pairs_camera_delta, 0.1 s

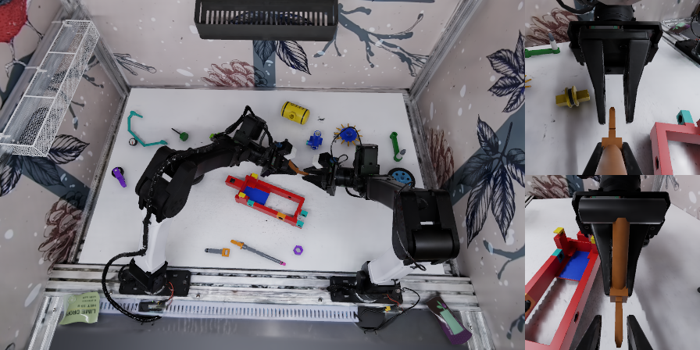R 137 -1 908, -90 -8 42, 26 -88 40, 23. L 95 -16 915, 90 38 21, -28 87 -41, 15. Camera 908, -1 -45 -89

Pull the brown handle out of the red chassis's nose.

R: position x=-1 y=-3 z=+4 rotation rx=-0.1 ry=+1.3 rz=+0.5 grip=-1 | L: position x=+0 y=+0 z=+0 grip=-15
